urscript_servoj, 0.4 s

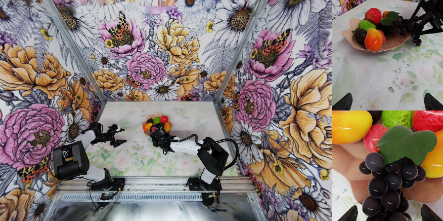R joints 54 95 55 -16 25 30, 285 -17 86, 64 18 -75, 30 -96 2, 79. L joints 19 87 46 -43 65 82, 281 240 127, 33 -85 -41, -93 -37 1, 94. Camera -131 -58 889, 65 0 -76, 0 -100 0
servoj([0.9483, 1.6593, 0.9665, -0.2789, 0.4366, 0.5196]) # right
rq_move(42) # right
servoj([0.3393, 1.5125, 0.8048, -0.7461, 1.1339, 1.4298]) # left
rq_move(1) # left

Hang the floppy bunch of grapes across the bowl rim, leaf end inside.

servoj([0.9376, 1.6585, 0.9668, -0.2703, 0.4092, 0.4969]) # right
rq_move(39) # right
rq_move(2) # left
